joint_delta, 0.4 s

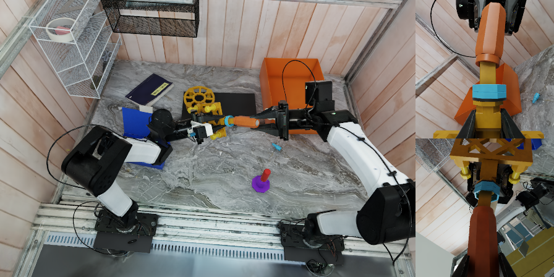R joints 15 76 61 -30 -75 85, 244 -78 294, -5 99 -16, -63 -16 -76, 29. L joints -27 90 30 69 46 37, 282 16 234, 26 -96 10, -68 -26 -69, 22. Camera -186 33 894, 52 3 -85, 7 -100 1

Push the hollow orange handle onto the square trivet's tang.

R490464484536502532489 L510506497489481503478
